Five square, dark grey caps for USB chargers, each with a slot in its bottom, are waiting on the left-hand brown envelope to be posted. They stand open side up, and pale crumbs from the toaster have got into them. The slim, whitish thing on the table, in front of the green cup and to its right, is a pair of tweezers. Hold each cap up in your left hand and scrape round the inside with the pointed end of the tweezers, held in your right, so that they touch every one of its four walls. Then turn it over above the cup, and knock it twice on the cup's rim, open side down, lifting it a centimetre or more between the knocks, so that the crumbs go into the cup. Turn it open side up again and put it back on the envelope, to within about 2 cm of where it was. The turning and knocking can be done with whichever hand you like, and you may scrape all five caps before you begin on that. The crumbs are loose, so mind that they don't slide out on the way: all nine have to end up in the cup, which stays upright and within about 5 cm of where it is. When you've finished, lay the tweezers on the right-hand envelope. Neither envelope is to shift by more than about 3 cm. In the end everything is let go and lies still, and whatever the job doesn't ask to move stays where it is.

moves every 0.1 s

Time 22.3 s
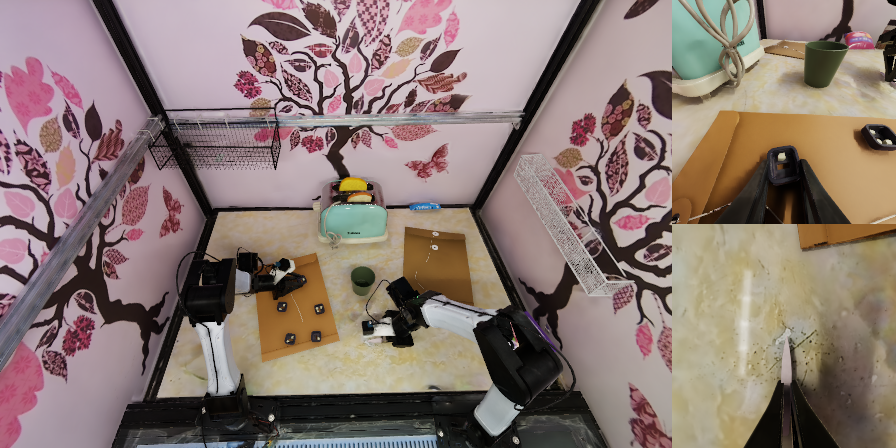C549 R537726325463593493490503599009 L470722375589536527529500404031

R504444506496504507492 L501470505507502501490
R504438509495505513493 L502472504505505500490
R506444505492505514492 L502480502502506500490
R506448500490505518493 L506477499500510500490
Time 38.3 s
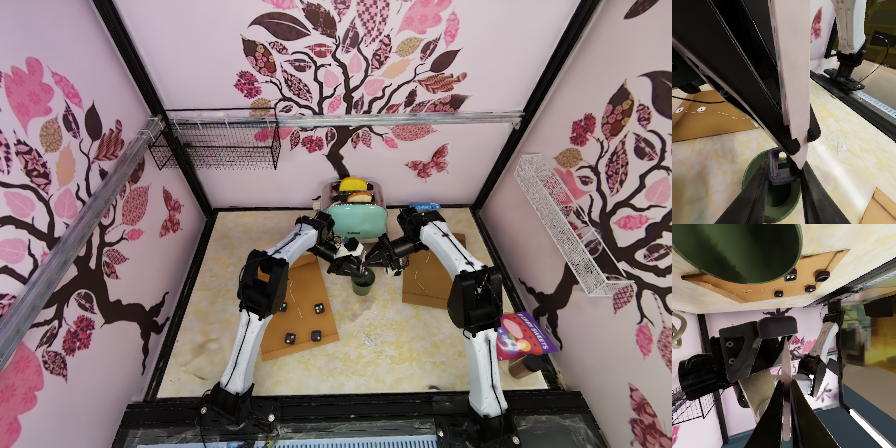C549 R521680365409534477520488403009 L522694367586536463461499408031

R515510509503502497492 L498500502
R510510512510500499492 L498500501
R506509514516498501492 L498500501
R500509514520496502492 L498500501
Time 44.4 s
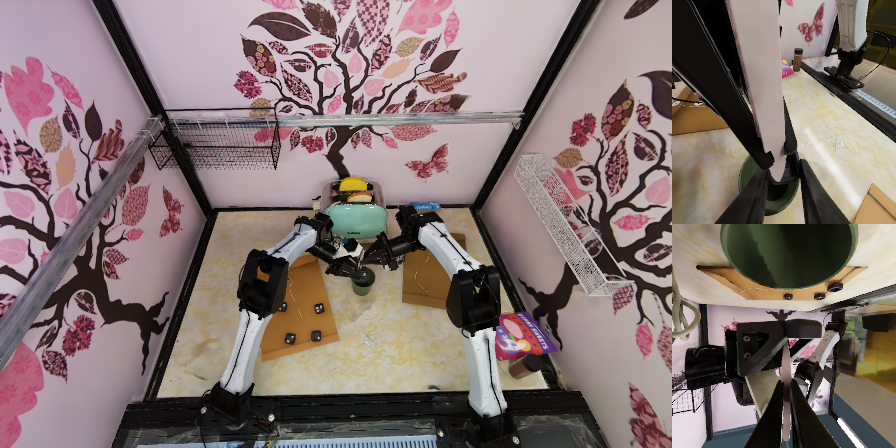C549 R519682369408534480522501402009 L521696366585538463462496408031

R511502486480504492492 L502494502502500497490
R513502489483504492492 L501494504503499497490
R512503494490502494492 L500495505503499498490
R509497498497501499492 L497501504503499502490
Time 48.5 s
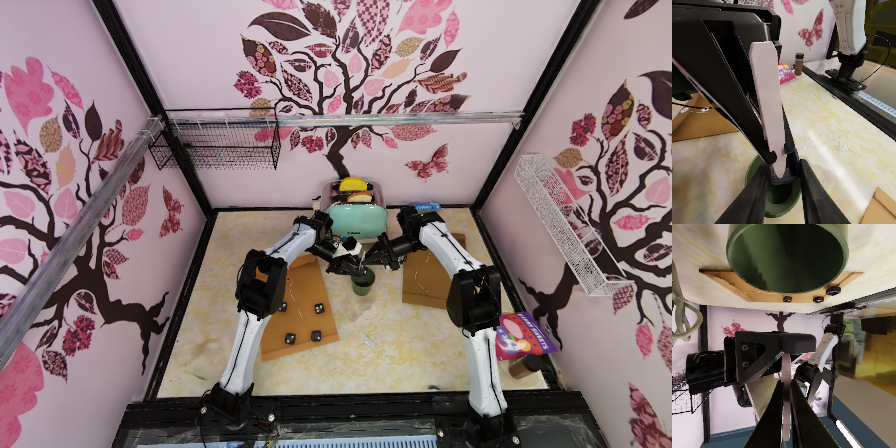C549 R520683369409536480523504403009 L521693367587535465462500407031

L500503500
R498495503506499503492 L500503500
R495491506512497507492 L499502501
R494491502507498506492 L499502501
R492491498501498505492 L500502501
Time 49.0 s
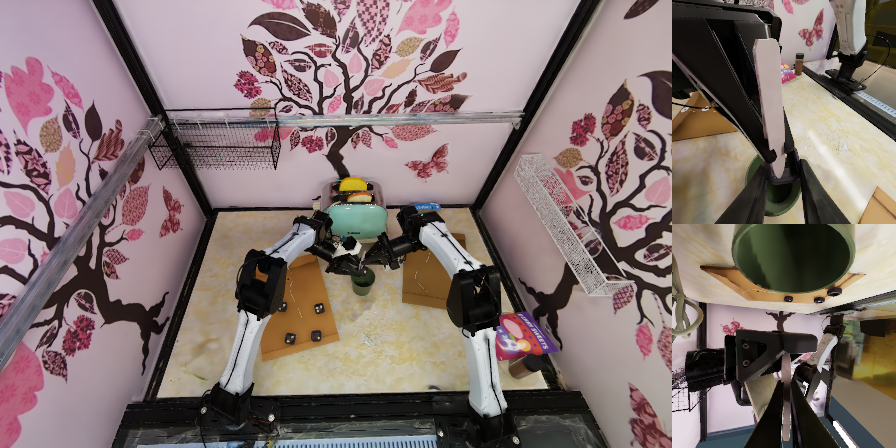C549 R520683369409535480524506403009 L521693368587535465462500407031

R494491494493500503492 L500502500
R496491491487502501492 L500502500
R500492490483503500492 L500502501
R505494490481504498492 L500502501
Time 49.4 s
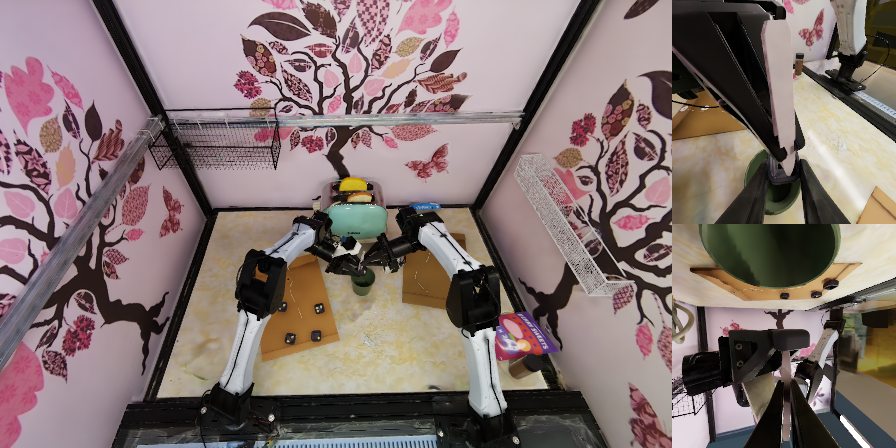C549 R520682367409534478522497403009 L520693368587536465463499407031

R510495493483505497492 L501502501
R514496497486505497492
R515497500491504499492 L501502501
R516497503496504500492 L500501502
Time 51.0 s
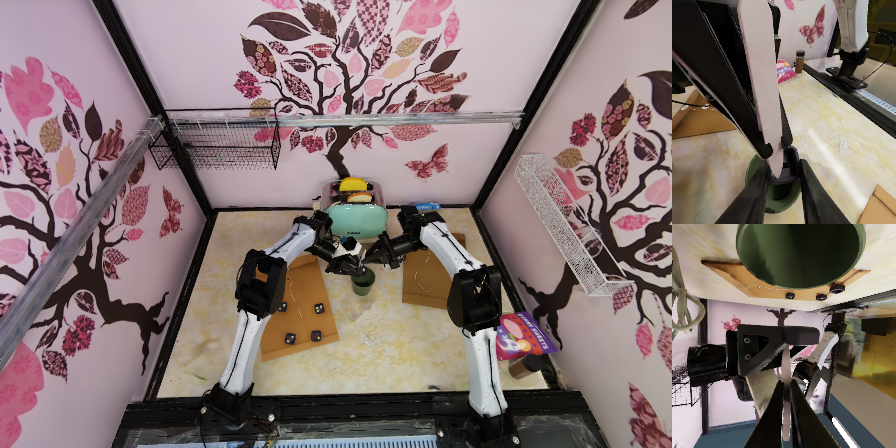C549 R520682369408533480523507403009 L520694368586537465463500407031

R505477498487503511492
R508473502490504514492
R520476511494507513492
R532483520497510510492
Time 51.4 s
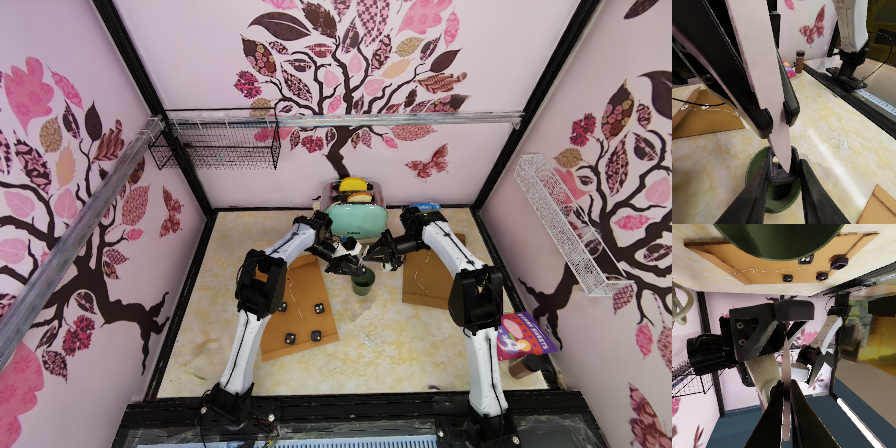C549 R522677369404522481519499402009 L520694368586537465463500407031

R531488518498509506492
R532490517500509504492 L501500500499497499490
R531491515500508503492 L501500500497494500490
R533492515500509503492 L501499500496489500490
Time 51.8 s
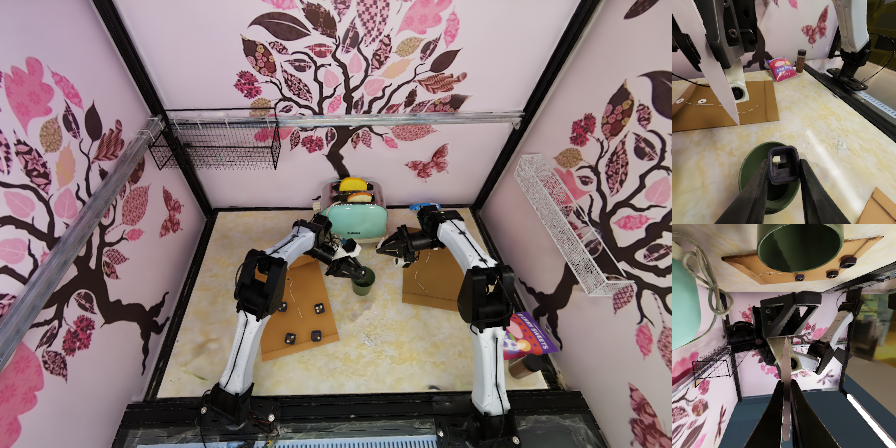C549 R532676375402519490509498400009 L520697367587536466466494406031

R534492515501509503492 L502491503498485500490
R528492513501507503492 L504484507502488499490
R525492510502506502492 L506482512504488498490
R520492508501505502492 L506487514504489499490
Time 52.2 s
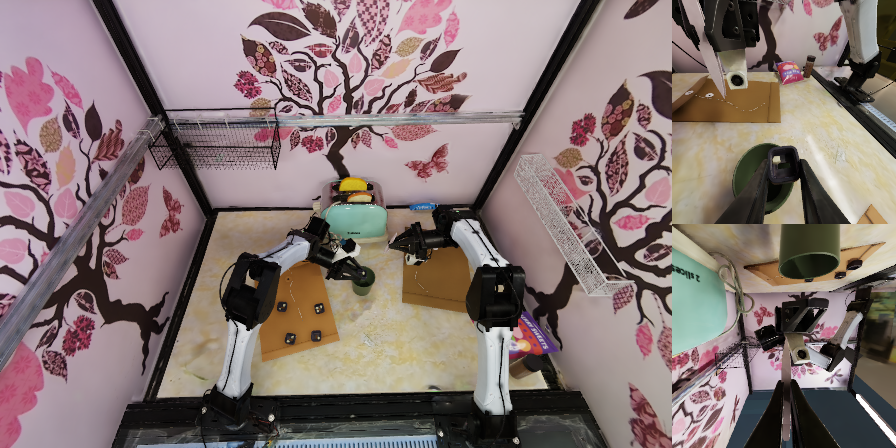C549 R541675379402519498501497400009 L520695366590535473475490404031

R519493507501505502492 L502495509502490501490
R517493506501504502492 L502495511503491501490
R517494506501504502492 L502493510504492501490
R515494506501504502492 L501493509505492501490
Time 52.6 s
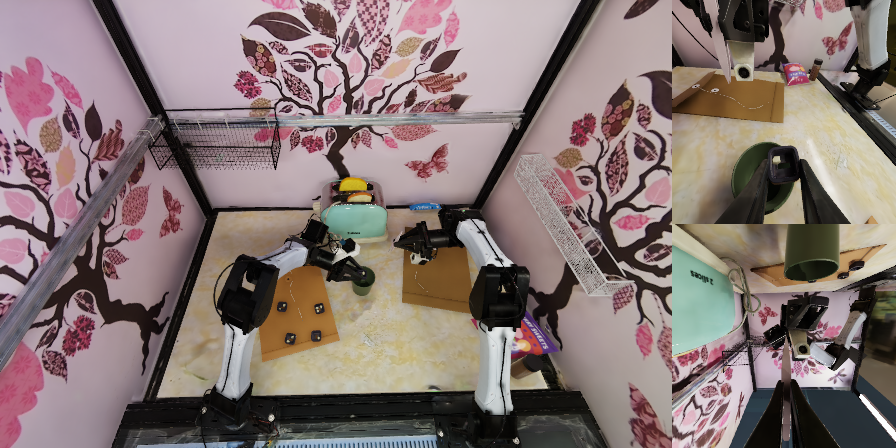C549 R546675381402519502497497400009 L521696366592534479483486403031

R513494505502503502492 L501492508505493501490
R512494505502503502492 L501492508505493501490
R510494504502503502492 L501493508505494501490
R508494503502502502492 L501493508503488502490
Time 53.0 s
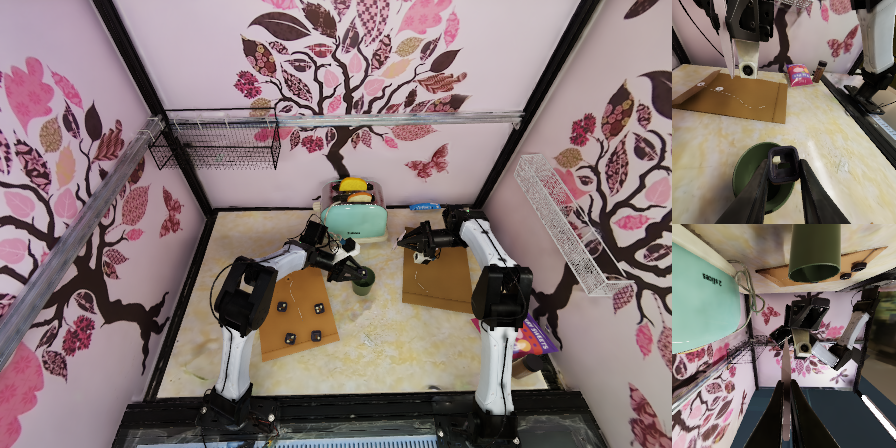C549 R548675382402519504495497400009 L521696366592534483487484402031

R506495502502501502492 L502494508501482503490
R504494501 L502493509500477503490
R504494502 L504489514500473502490
R504495502 L504486519501471501490
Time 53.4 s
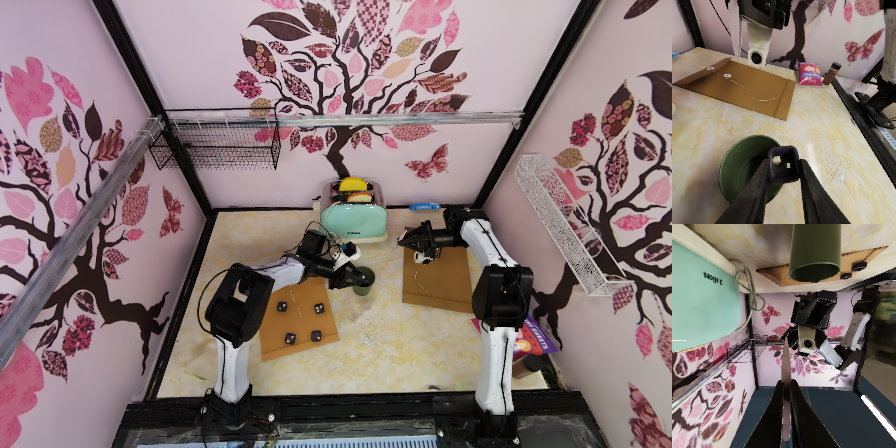C549 R549675382402518504495498400009 L521698363592538495505476403031

R504496502 L503486521501470501490
R503497502 L502485522501473501490
L501485521502475500490
L499486520504481499490
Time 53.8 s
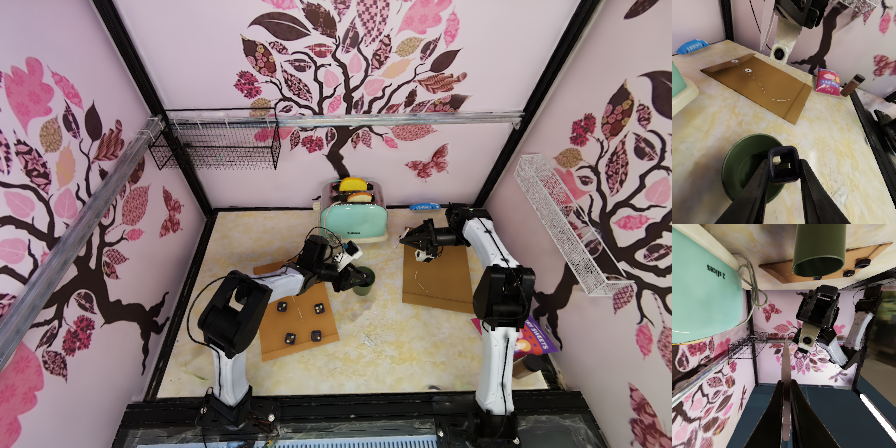C549 R550673382402517505494500400009 L522698365590541511525471408031

R499504500 L498487517505486499490
R500504500 L498487516507490499490
R500504500 L498487513507493499490
R499504500 L498487511508494499490
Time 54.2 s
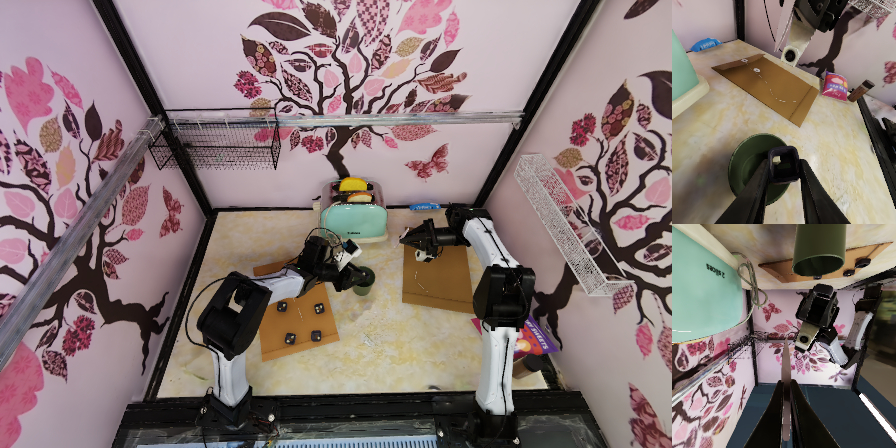C549 R550673382402517505495500400009 L522698366589542517531470410031

R500504501 L498487510508495499490
R500504501 L499488509507496499490
R500504501 L500491506505497499490
R500504501 L500496504
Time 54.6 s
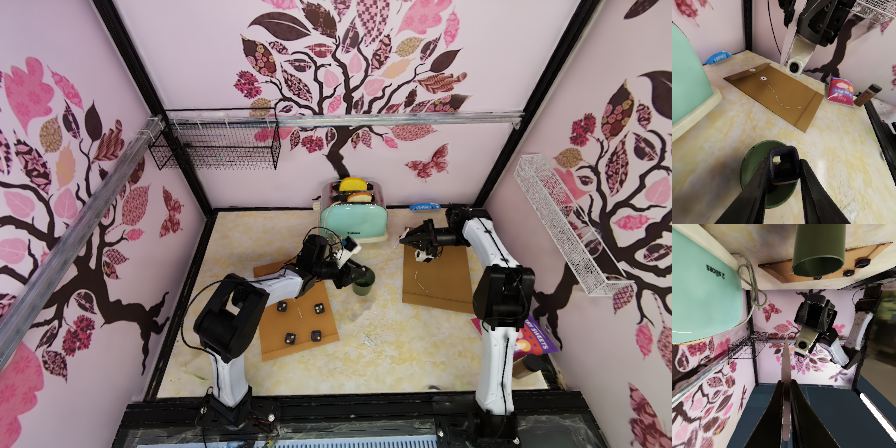C549 R550673382402517505495499400009 L522695369589540523534475409031

R500503500
hold
L500502499
L500502499
L500502499
L500501499
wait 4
L500501499478492494490
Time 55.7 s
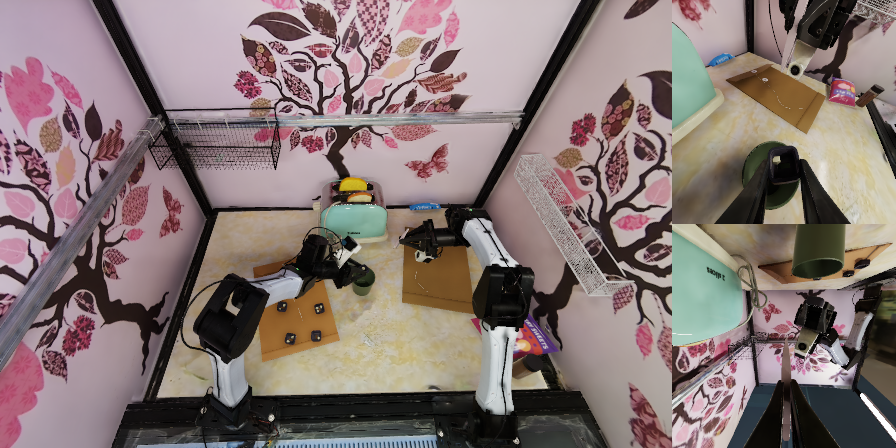C549 R550674382402517505495499400009 L522694369589540524536474410031

L500501499457482489490
L500501499440475484490
L500501499431471482490
L500501499427469481490
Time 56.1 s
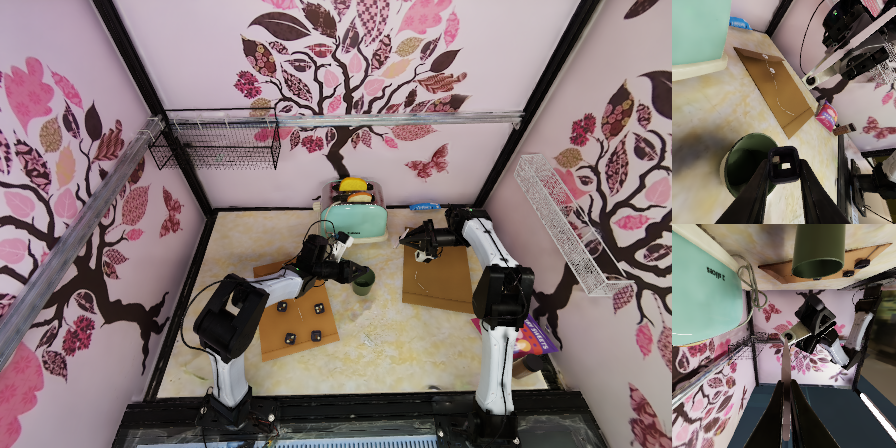C549 R550674382402517505495499400009 L522694369589539524545436438031

L500501499424468480490
L500501499423468480490
L500501499422467479490
L500501499422467479490
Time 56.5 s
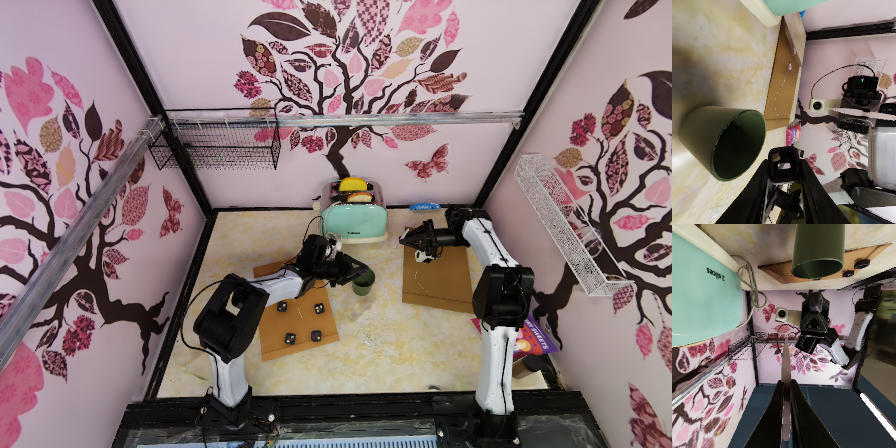C549 R550674382402517505495499400009 L522695369589539524535409522031

L500501499422467479490
L500501500440482483490
L500502500459496486490
L500502501473508488490
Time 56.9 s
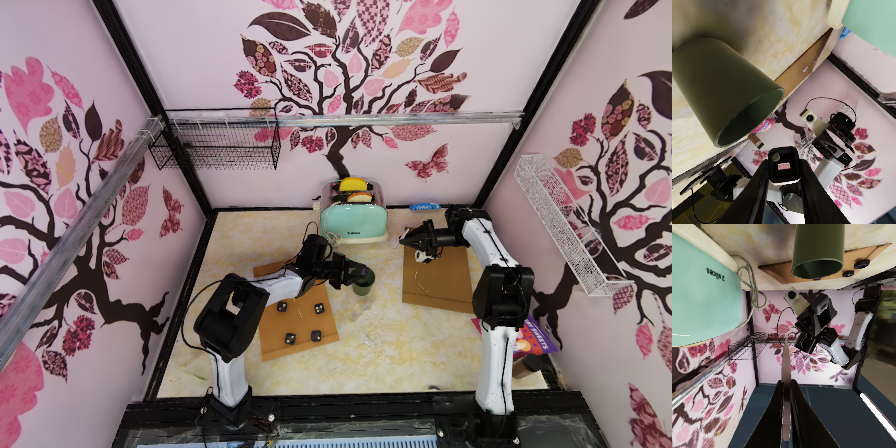C549 R550674382402517505495499400009 L522694368590538520514430570031

L500504505480514488490
L499505504481516489490
L499506500481518490490
L500506497479518492490
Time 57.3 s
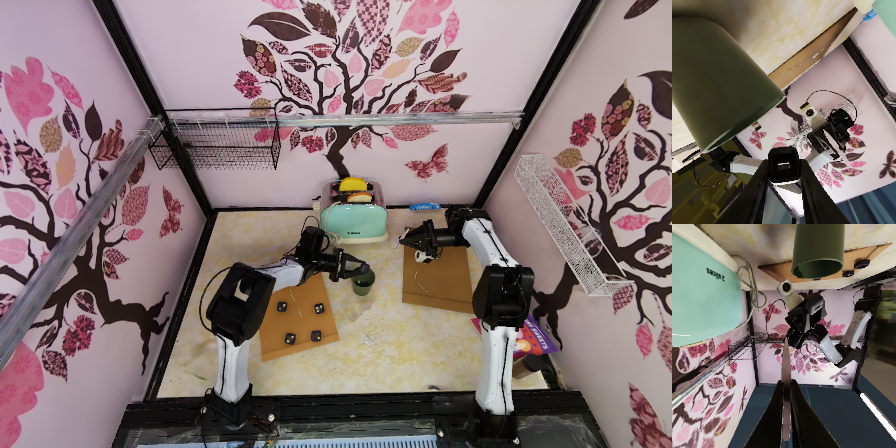C549 R550674382402517505495499400009 L523694371596528501517441579031

L499506496477517493490
L497507496475514495490
L496509495474512497490
L496510490480511498490
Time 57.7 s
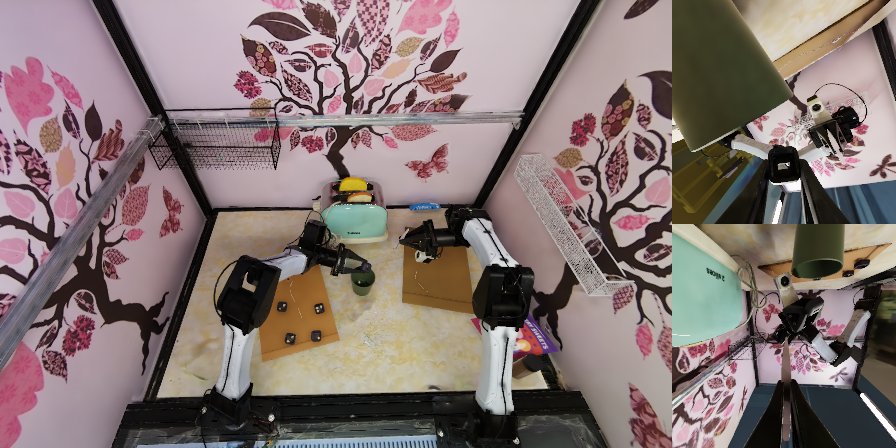C549 R550674382402517505495499400009 L524693371596522484525454585031

L496510486486511498490
L496511482489511498490
L497511482489510498490
L497511482489509498490
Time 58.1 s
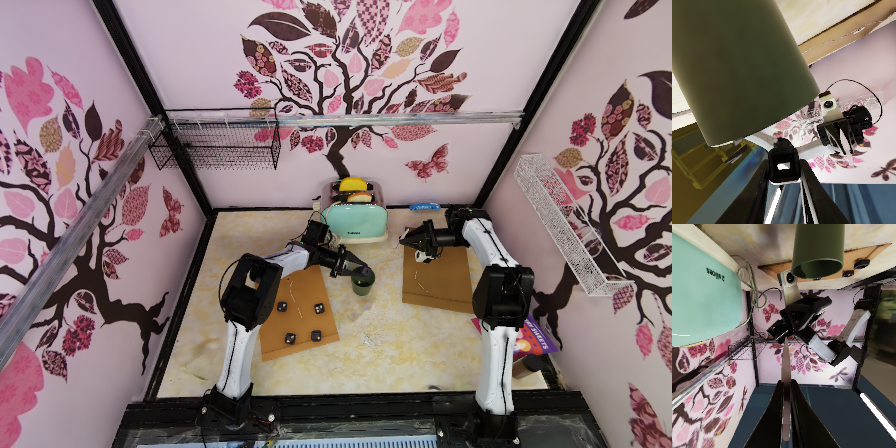C549 R550674382402517505495499400009 L523694367595519474532460586031

L497511484490508499490
L497510487488507500490
L498509487485506501490
L498509485482505502490
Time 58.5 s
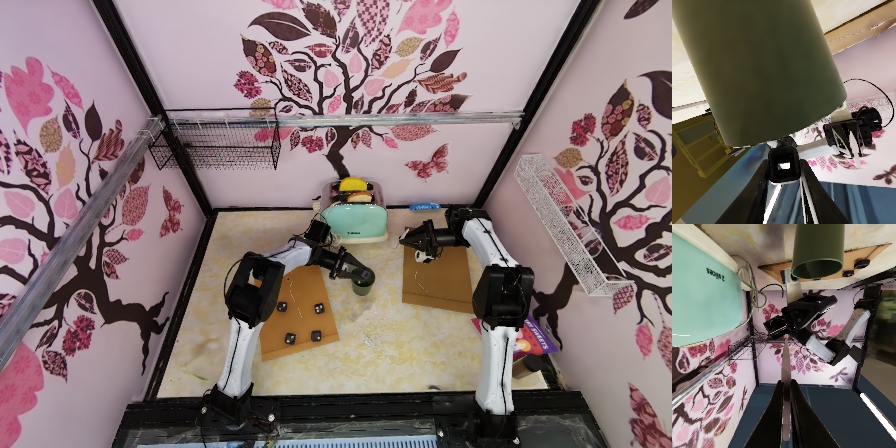C549 R550674382402517505495499400009 L523694365593518468536464586031

L499510483480505503490
L499509486482504502490
L499508489486503501490
L498507491489502500490
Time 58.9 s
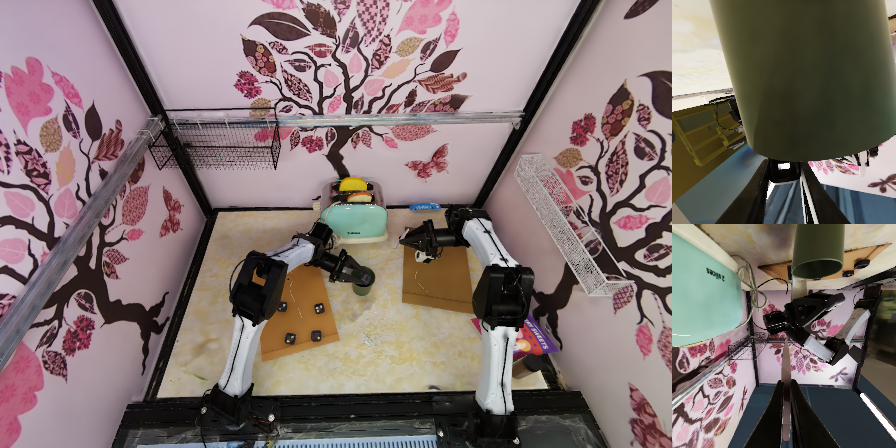C549 R550674382402517505495499400009 L523695362592518464540473588030

L499506494491501499490
L499505497492501499490
L500505497492501499490
L500505498493501500490
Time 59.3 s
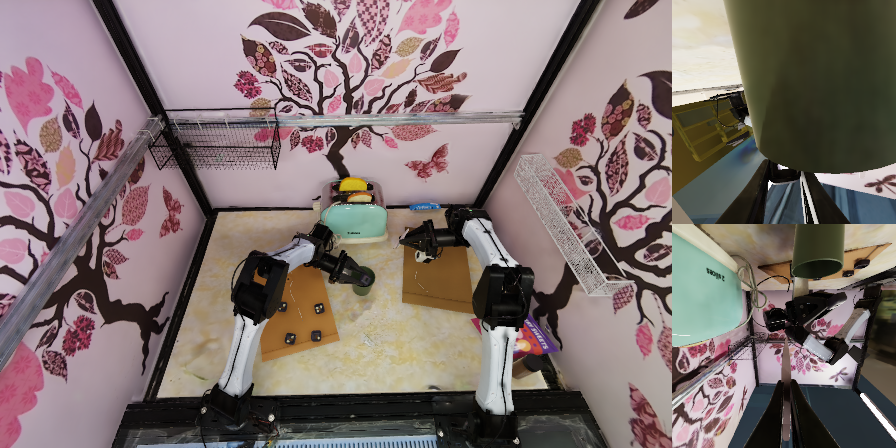C549 R550674382402517505495499400009 L523696361591516463540477589030

L499504498495500500490
hold
L500498499
hold
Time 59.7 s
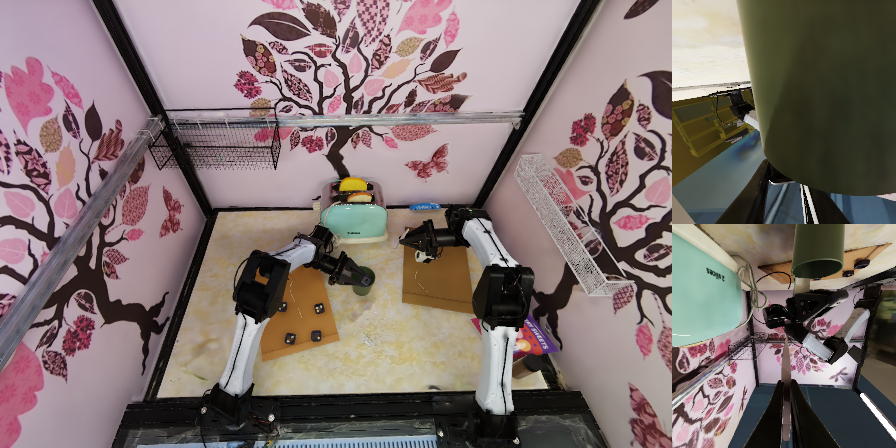C549 R550674382402517505495499400009 L523697361591514462540479589030

hold
hold
L500498500
L500497500
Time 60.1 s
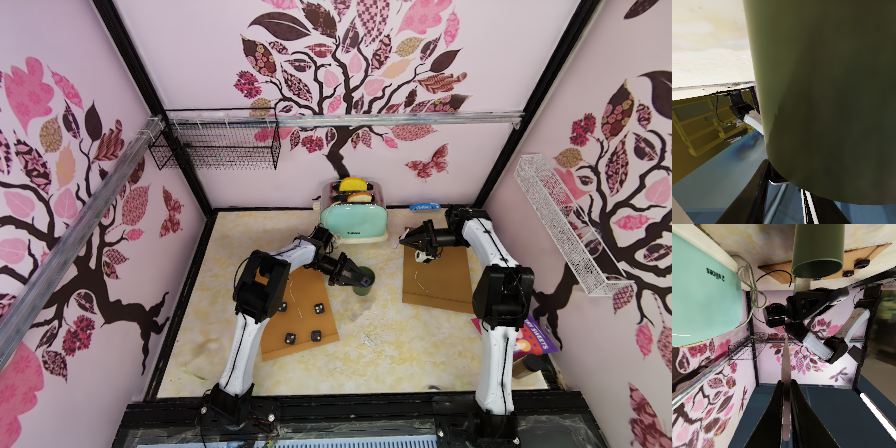C549 R550674382402517505495499400009 L523698361591514462540480589030

L500496500
L500496500
L500500500502500502490
L500504501503500504490
L499514503505499510490
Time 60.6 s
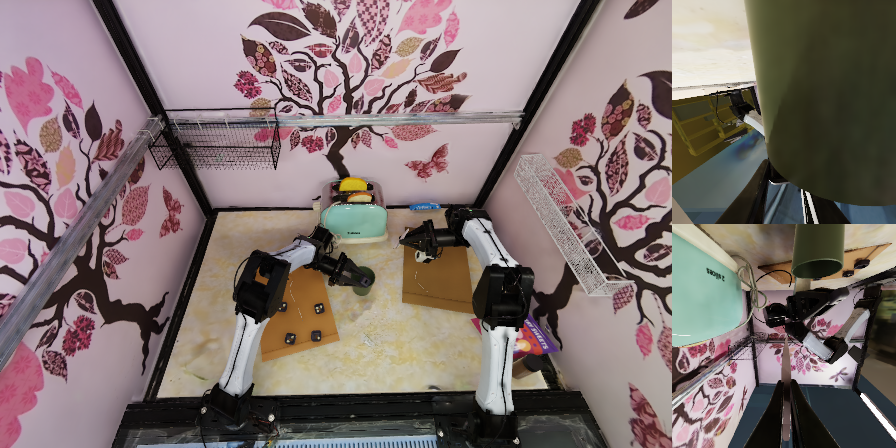C549 R550674382402517505495499400009 L523698361591515462540481590030

L498522506508498515490
L497526508510497517490
L495526509510497517490
L496519508508498513490
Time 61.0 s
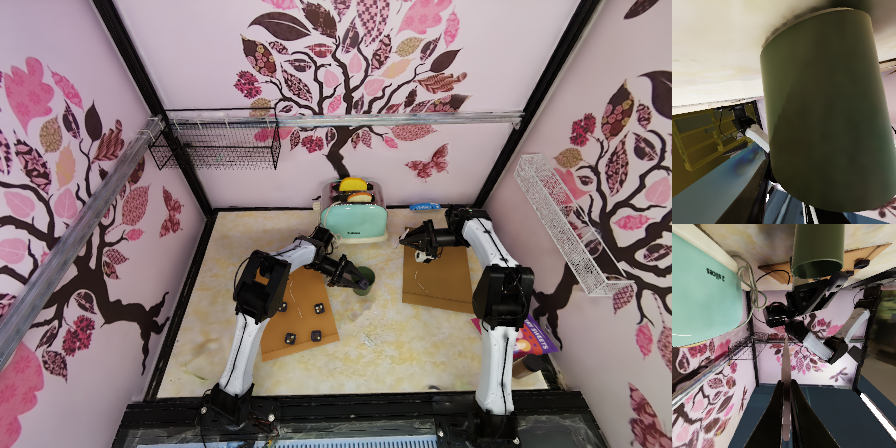C549 R550674382402517505495499400009 L522704362590527465541480589030

L497513506506499509490
L499500502502500501490
L502488498498501494490
L503479496495502489490
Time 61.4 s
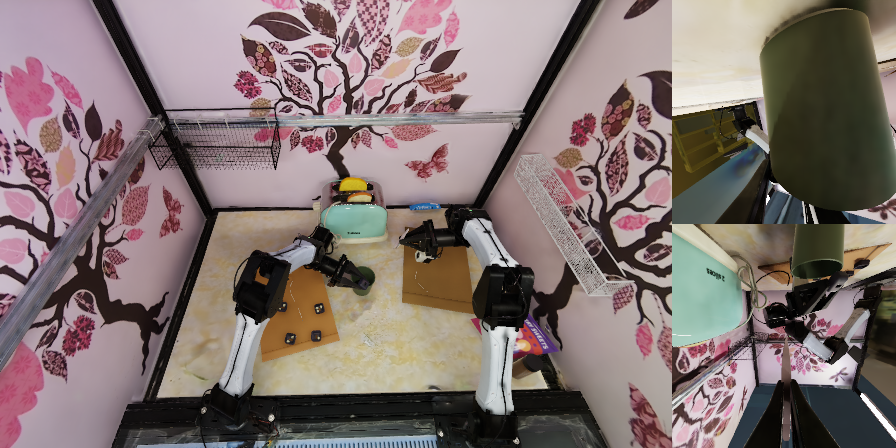C549 R550674382402517505495499400009 L522703362590526465541480589030

L503471494493503484490
L502476496495503487490
L501483498497502491490
L500502503502500502490
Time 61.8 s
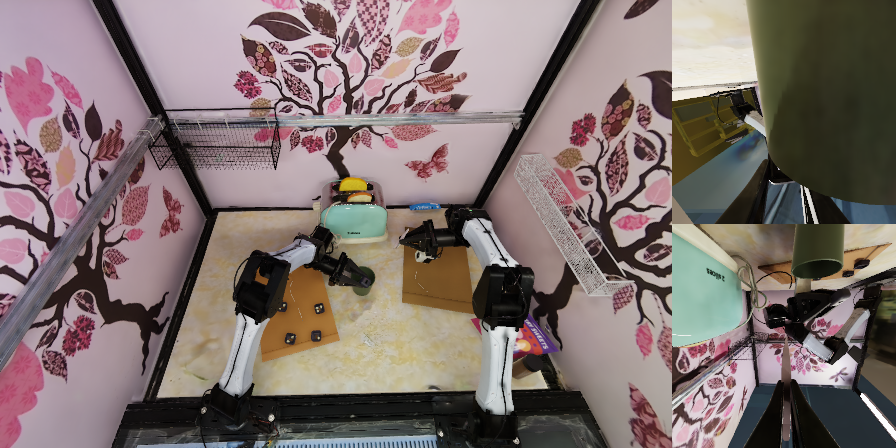C549 R550674382402517505495499400009 L523697360591515462541480589030

L498520507506498512490
L496530509509497517490
L494535511510496520490
L495528509508497516490
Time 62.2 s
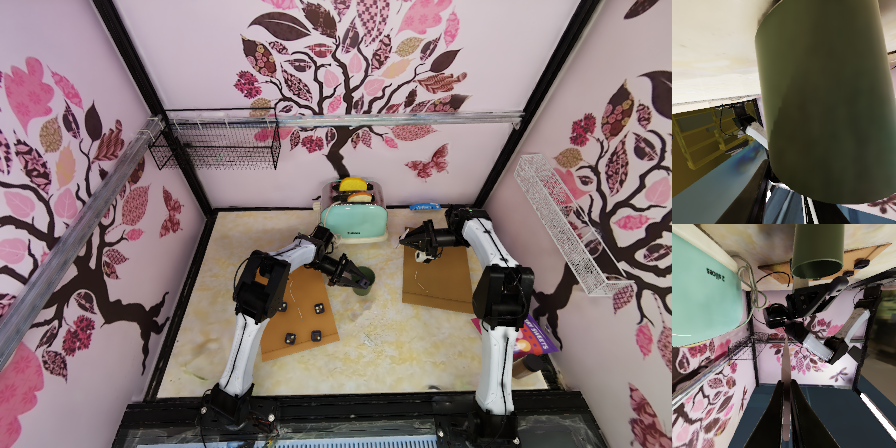C549 R550674382402517505495499400009 L522703362589527465541479589030

L496520507505498512490
L499501501500500501490
L502489498497501493490
L503481496495502489490
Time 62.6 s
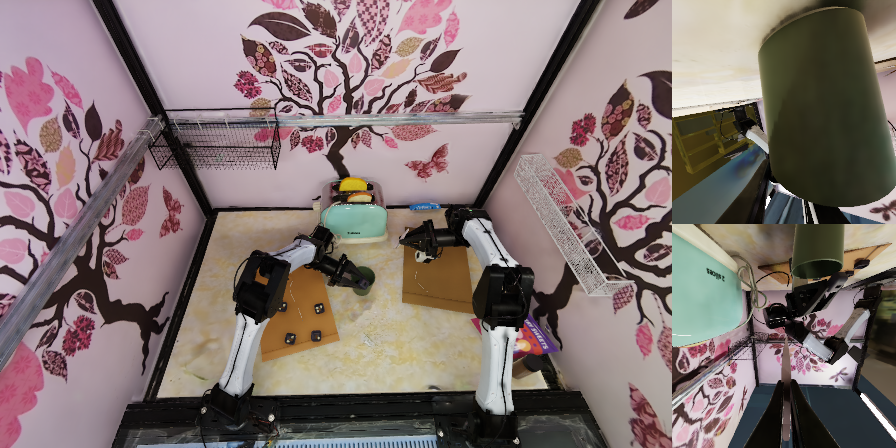C549 R550674382402517505495499400009 L522703362590527465541479589030

L503474495493503485490
L502480496495502488490
L501487498496501492490
L501493500499501496490
